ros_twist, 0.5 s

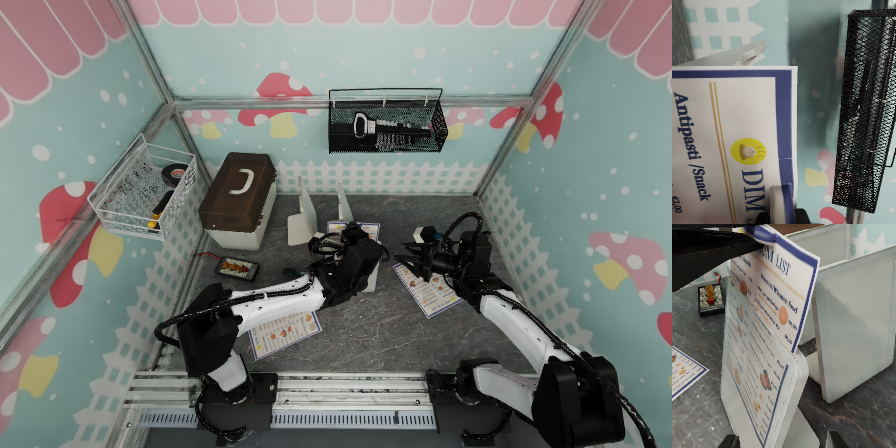R 301 -138 229, 48 83 -28, 87 -50 -1, 38. L 350 0 280, 98 -2 -19, 19 -3 98, 8. Camera -119 48 881, 62 0 -78, 0 -100 0

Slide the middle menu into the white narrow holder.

right_twist: {linear: {x: 0.000, y: 0.000, z: 0.000}, angular: {x: 0.00, y: 0.00, z: 0.00}}
right_gripper: {position: 0.037}
left_twist: {linear: {x: -0.002, y: -0.001, z: -0.002}, angular: {x: 0.00, y: 0.00, z: 0.00}}
left_gripper: {position: 0.000}
